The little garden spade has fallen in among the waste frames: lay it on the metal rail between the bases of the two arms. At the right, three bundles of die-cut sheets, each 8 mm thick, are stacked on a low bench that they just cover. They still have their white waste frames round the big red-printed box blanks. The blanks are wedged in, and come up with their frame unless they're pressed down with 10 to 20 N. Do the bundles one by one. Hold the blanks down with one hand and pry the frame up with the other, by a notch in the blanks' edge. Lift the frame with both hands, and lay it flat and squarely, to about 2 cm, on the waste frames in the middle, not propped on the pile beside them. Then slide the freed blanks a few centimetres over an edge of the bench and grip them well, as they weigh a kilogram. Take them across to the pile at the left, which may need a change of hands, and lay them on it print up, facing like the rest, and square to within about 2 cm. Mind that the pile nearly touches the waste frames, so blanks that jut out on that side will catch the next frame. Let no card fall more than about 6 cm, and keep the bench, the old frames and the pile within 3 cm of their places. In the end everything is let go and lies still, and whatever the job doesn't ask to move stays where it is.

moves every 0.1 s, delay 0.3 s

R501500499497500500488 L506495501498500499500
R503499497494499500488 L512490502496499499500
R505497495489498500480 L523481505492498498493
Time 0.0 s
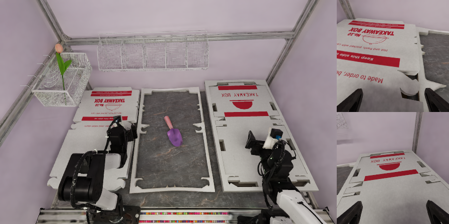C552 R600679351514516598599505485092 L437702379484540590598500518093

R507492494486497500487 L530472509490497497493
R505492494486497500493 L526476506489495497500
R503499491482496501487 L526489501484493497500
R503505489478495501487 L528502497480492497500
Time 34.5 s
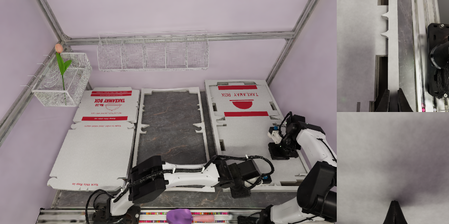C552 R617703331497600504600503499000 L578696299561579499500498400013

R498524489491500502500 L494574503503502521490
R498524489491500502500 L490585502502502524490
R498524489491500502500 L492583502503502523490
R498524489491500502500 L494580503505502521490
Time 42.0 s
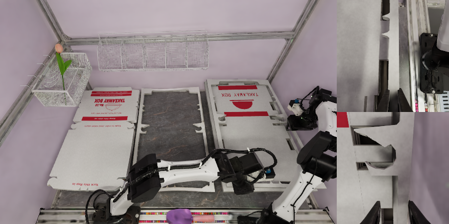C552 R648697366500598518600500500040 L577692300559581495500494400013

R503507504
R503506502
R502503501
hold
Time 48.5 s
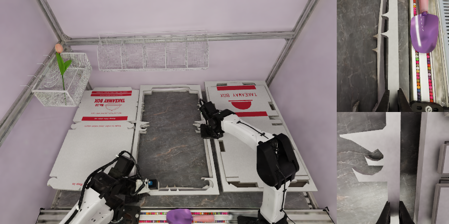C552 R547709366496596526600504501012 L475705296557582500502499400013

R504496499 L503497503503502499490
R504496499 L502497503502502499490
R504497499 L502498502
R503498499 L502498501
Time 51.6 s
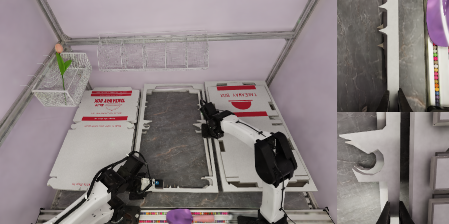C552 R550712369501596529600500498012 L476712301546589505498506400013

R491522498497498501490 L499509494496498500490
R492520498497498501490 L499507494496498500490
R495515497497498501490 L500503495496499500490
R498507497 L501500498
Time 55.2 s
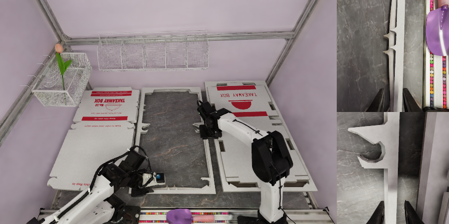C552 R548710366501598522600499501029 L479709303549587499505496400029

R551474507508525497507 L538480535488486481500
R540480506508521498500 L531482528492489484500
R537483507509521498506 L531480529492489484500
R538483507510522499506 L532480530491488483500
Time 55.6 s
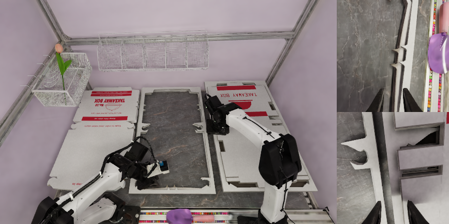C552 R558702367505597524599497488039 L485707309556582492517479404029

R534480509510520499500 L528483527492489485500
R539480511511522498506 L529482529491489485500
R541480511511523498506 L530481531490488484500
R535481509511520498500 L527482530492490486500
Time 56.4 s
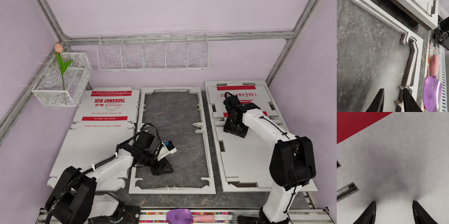C552 R581702365521596520587491452053 L500704322575565490530453417029

R542482510511522496506 L531479532491488484500
R536482510511520496500 L528480530493490486500
R539483510511521496507 L529480530492490485500
R542483510511522495507 L531478532492489484500
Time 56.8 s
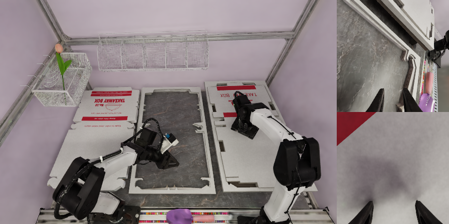C552 R593702365527595518576490436062 L507702329582556493535440428029

R537484511511520496500 L528479529494490485500
R541484511511521495506 L529478531493490485500
R543485512511522495506 L530475533493489483500
R538485514510520495500 L527477531494490485500
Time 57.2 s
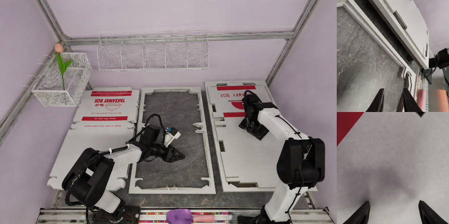C552 R603701365533593516564490424070 L513701335588548496536430438029

R542487513509521495506 L528477531494489485500
R543488511509522494506 L530475533493488484500
R538488510508519495500 L527477532495489486500
R543488508508521494507 L526478534494487485500
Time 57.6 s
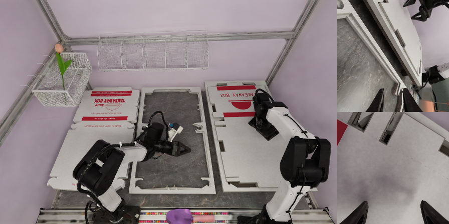C552 R616700365539591512546492412077 L521699342593537501533418453029

R545487508508522494507 L526477536493485485500
R539487508507520494500 L524478533495487486500
R541490507507520494500 L526477535494485485500
R541492506507520494500 L528476538492484484500
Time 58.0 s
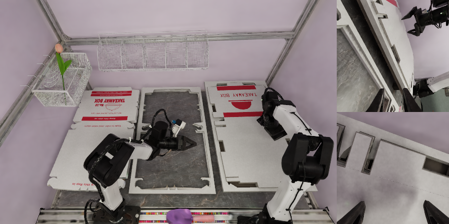C552 R627700365543590507529493405085 L529696349596527507528410466029

R535496506506517494500 L530483538490482482500
R529498506506513494500 L528490535489481482500
R518496506505508495500 L520501527490482483500
R512493508505505496500 L514505521492484484500
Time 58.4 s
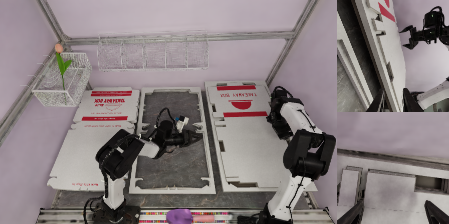C552 R638701365546589501512495401087 L537694356597518516521404480029

R509491510506504496500 L509503517495486486500
R509491510506504496500 L506496515499489488500
R509491510506504496500 L504492514502491489500
R509491510505503496500 L503491513503492490500
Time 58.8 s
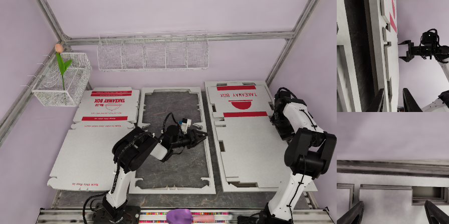C552 R642702364547588498506495400087 L544700361596512526513401497029

R508492509505503496500 L502495511503493492500
R507494506504502497500 L502498508503494493500
R504497503502501498500 L502498507503495494500
R502498501 L502497507503495494500
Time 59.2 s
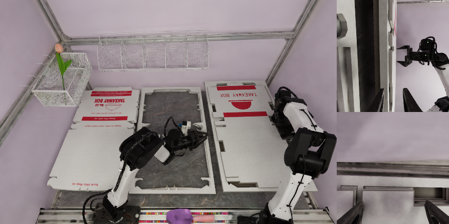C552 R643701366548588499504497400087 L545702362594507532506400502029

L502497508504496495500
L501496508504496496500
L501495507504497496500
L500494506504497496500
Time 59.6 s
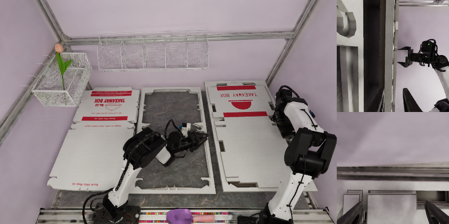C552 R644701367550587500502499400087 L546705362594505534504400504029

L500494506504497497500
L500495506504497497500
L501494506504497497500
L501495506504497497500
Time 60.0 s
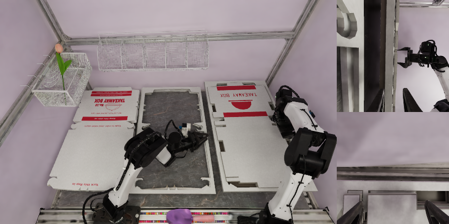C552 R644701367550587500502499400087 L546705363594504535503400504029

L501495505504498498500
L500496503503499498500
L500497501
L500499501
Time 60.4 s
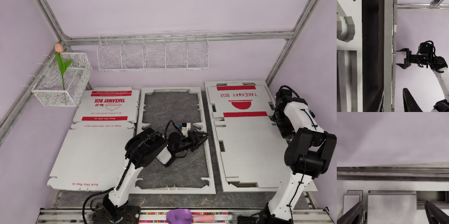C552 R644701367550587500502499400087 L546704364593502536501400503029

hold
hold
hold
hold
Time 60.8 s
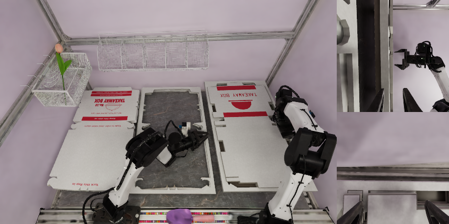C552 R644701367550587500502499400087 L546703364593500537500400501029

R499502501
R499505501
R499507502
R499510501
R498513500
R498514499
R498514497
R498512497
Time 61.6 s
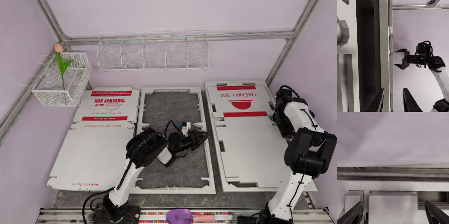C552 R644701367550586501502500400087 L546703364593500537500400500029

R498512497
R497512496
R497512496
R498510496
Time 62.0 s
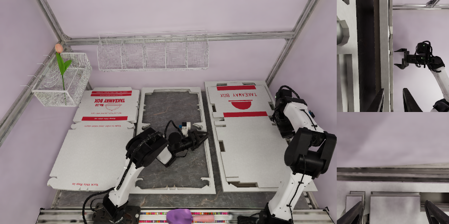C552 R644701368551586502502501400087 L546703364593500537500400500029

R499507498
R499504499
R499502500
hold
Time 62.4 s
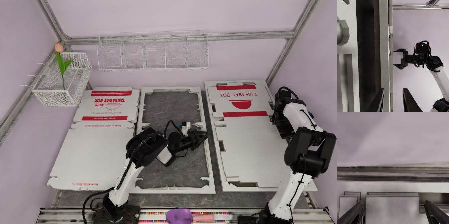C552 R644703367550587501502499400087 L546703364593500537500400500029

hold
hold
hold
hold
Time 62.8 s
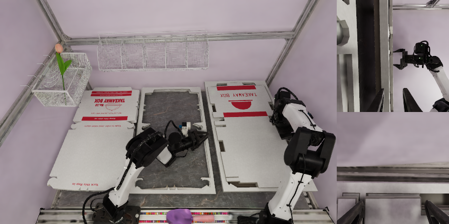C552 R644704367550587500502499400087 L546703364593500537500400500029

R500500500
R500501500
R500501500500501500460
R500501500500501500460
R500501499500501500460
R500501499500501500460
R500501499500501500460
R498498501500500500490
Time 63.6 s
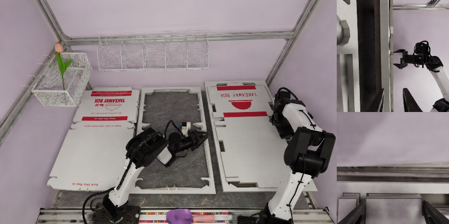C552 R644704367550587501502500400080 L546704364593500537500400500029

R495496502501500499490
R488492504502499500490
R480489506503499500490
R466490505
R453490504503499501490
R443490503502498502490
R437491501502497504490
R433491499502497506490
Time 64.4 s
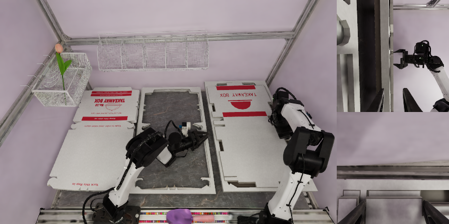C552 R643704367550586500501500400080 L546704364593500537500400500029

R431492498502496508490
R436492496501496510490
R442492496501496511490
R458494495501497510490
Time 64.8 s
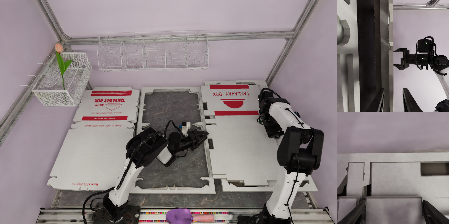C552 R630704368555583500499500400080 L546704364593500537500400500029

R473496495500498508490
R483498494500499507514
R489501493499500505508
R490496493499500505507
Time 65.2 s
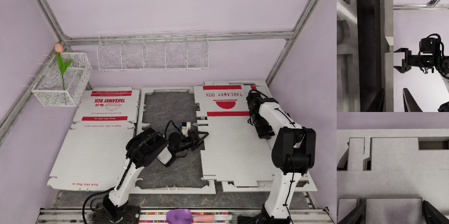C552 R621704368555583500500500400080 L546704364593500537500400500029

R491491491498500505500
R493482492498500505500
R494473492499500506500
R495474493499500505500
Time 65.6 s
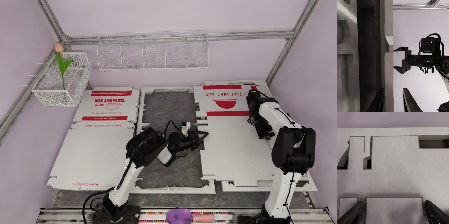C552 R621704368555584500500501400088 L546704364593500537500400500029

R497478495501500503500
R497483495
R497485496
R498485497
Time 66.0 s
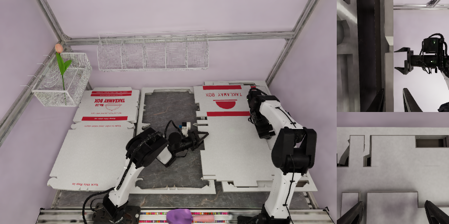C552 R619702367552585499500499400087 L546704364593500537500400500029

R498484497
R498485498
R499488499
R500493501
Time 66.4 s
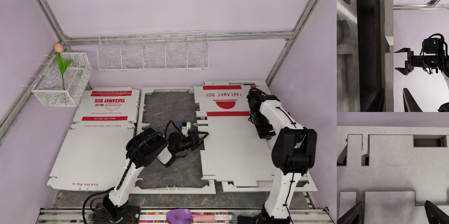C552 R619701367551586497500497400087 L546704364593500537500400500029

R500499501
hold
hold
hold
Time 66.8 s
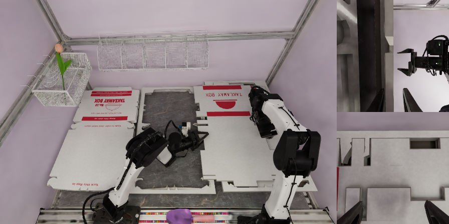C552 R619697366551586499500499400087 L546704364593500537500400500029

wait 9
L501500501
L503501502
L506502505500500501500
L508504507
L507505506499500502500
L506505504
L503505501499500502471
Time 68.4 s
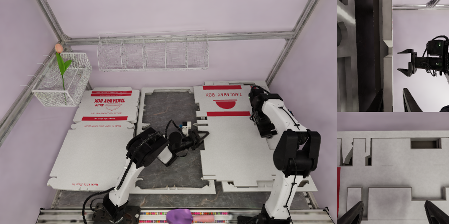C552 R619697366551586500500500400087 L547703365593500537500400500029

L502504500499500502471
L501503499500500502489
L501501499500500501494
L501501499500500501494
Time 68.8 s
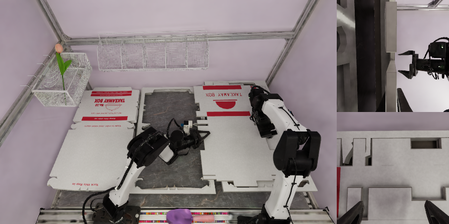C552 R619697366551586500500500400087 L549704367593501537501400501010

L501501499499500501494
R501498500501499502493 L501498499500500500494
R502496500503499503493 L501495499
R504489500508498508490 L501487499502500499494
R507481499513498511493 L501478498503500498494
R509471501518498514490 L501470498504500496494
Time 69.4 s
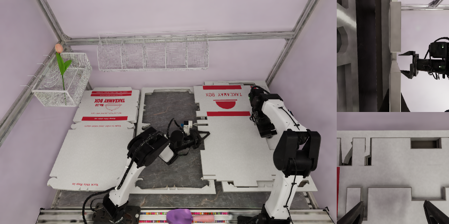C552 R619698366550587500500500400083 L549704367593501537501400501007

R508465504522497515493 L500461498505500495494
R505466507522495516490 L500453498507500493494
R503470507522494517493 L500445497508500492494
R503471508522493517489 L499438497509500490494
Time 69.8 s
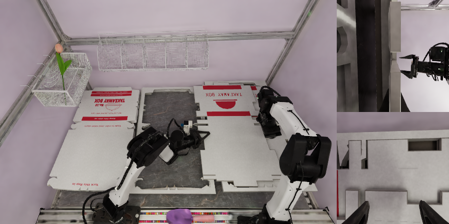C552 R622695364541591507500508400070 L549704367593502537502400500007

R502471508522493517493 L499431497511500488494
R502468509523493517490 L499425497512500485494
R499474509518494512493 L499428497512501485494
R498473509518494512500 L498421497513501483494
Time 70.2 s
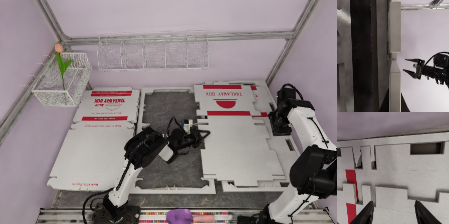C552 R625688363526594523498525403057 L549702367593504537504400500007

R496479509514495509500 L498422497513501482494
R496482508511495506500 L498423497513500482494
R497484507509497502500 L498425497513500481494
R497486506507497501500 L498425497513500481494
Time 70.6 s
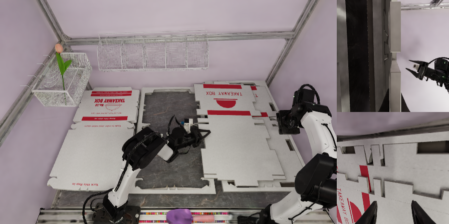C552 R627683363513592537496537407049 L549700367593506537506400500007

R498486505507498500500 L498425497513501481494
R499485505507498499500 L498425497513501481494
R500487504506499499500 L498426497513501481494
R504485503508499503500 L497421498515500481494
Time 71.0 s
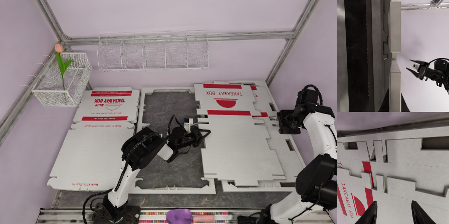C552 R626683364508591540496540409049 L549700367593506537507400500007

R504491501506499504500 L498425498517500482494
R506489500509498508500 L498424498519500482494
R502490501508498508500 L498426499521500481494
R500490501508497508500 L498425499523500481494
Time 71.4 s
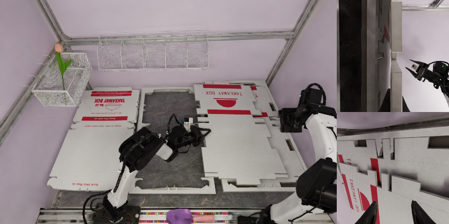C552 R626678364507588546497547412049 L549696366593506537505400505007

R498493502506497505500 L498426499523500481494
R497496502503498503500 L498427499523500482494
R497499502 L498427499523500482494
R498500502 L499427499524500482494
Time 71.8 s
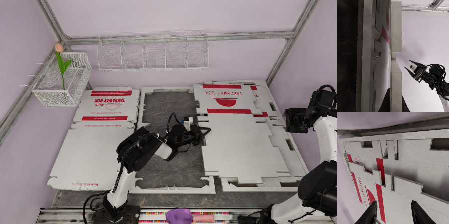C552 R629676364502585552494552415049 L549695366593506537504400507007

L499428499524500482494
L498428499524500481494
L498429499524500481494
L499431499523500481494
